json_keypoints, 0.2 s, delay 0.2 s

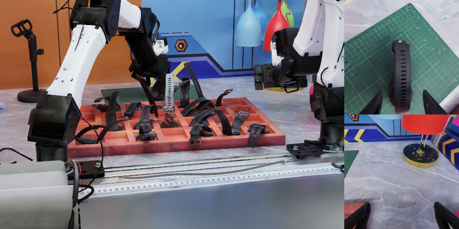R 374 -317 82, 91 -15 -40, -14 -99 4, 96. L 524 -10 53, 40 -39 -83, -62 -78 7, 60. Camera -1071 299 471, 93 -21 -30, -22 -98 0
{"right": {"points": [265.6, -299.8, 129.5, 382.5, -259.7, 79.4, 365.9, -374.8, 83.9]}, "left": {"points": [475.1, 37.8, 152.3, 498.6, -40.9, 56.0, 548.5, 21.8, 50.4]}}

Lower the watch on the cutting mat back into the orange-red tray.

{"right": {"points": [265.6, -299.8, 129.6, 382.6, -260.0, 79.5, 365.8, -375.1, 84.1]}, "left": {"points": [459.0, 46.2, 235.6, 484.1, -42.0, 144.8, 543.6, 31.9, 139.1]}}
